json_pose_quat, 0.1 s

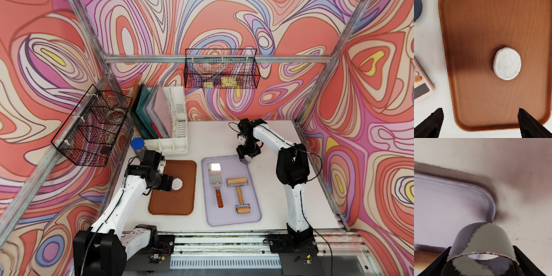R 400 -157 66, -3 -1 -100, 29 -96 0, 66. L 228 277 111, 29 -3 -95, -12 -99 0, 84. Camera -128 59 870, 64 0 -77, 0 -100 -1
{"right": {"position": [0.400, -0.157, 0.066], "rotation": [0.003, 0.989, 0.148, -0.014], "gripper": 0.066}, "left": {"position": [0.228, 0.277, 0.111], "rotation": [0.008, 0.987, -0.059, 0.150], "gripper": 0.084}}

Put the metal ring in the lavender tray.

{"right": {"position": [0.378, -0.095, 0.060], "rotation": [0.000, 0.985, 0.171, -0.009], "gripper": 0.055}, "left": {"rotation": [0.008, 0.987, -0.059, 0.149]}}
